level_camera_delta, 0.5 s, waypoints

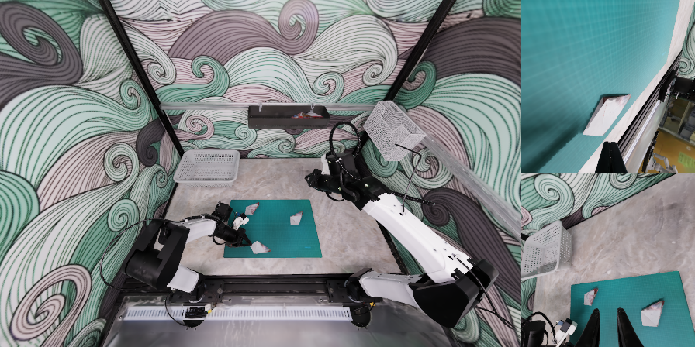R 199 520 412, -33 66 68, 87 50 -6, 16. L -52 759 227, 76 63 -18, 62 -78 -12, 0. Camera 800, 0 76 65, 100 0 0

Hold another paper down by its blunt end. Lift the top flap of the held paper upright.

R472529442486498497487 L500500500500500500500
